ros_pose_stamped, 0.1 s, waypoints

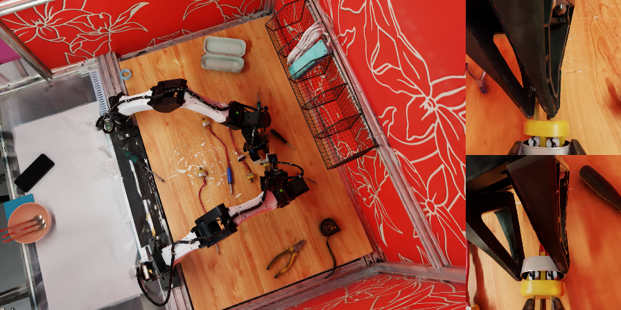R 484 -111 54, 9 73 -68, 99 -14 -2, 14. L 485 -69 43, 20 -81 -55, -92 5 -40, 34. Camera 246 -350 1400, 9 24 -97, 94 -33 1
right_pose: {position: {x: 0.4839, y: -0.1106, z: 0.0540}, orientation: {x: -0.696, y: -0.596, z: -0.297, w: 0.270}}
right_gripper: {position: 0.0138}
left_pose: {position: {x: 0.4850, y: -0.0688, z: 0.0433}, orientation: {x: 0.538, y: -0.697, z: 0.433, w: 0.193}}
left_gripper: {position: 0.0338}

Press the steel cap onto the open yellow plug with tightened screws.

right_pose: {position: {x: 0.4797, y: -0.1083, z: 0.0528}, orientation: {x: -0.691, y: -0.602, z: -0.292, w: 0.273}}
right_gripper: {position: 0.0074}
left_pose: {position: {x: 0.4788, y: -0.1016, z: 0.0484}, orientation: {x: 0.494, y: -0.705, z: 0.459, w: 0.219}}
left_gripper: {position: 0.0234}
